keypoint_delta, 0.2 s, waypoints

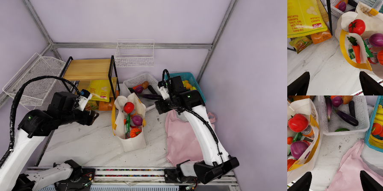R 112 576 400, -22 85 48, 90 -2 44, 79. L -268 565 343, 25 75 60, 92 1 -39, 79. Camera 883, 0 78 63, 100 -1 0

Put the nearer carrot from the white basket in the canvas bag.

R499502498495500493502503499 L500500500504500498495499502
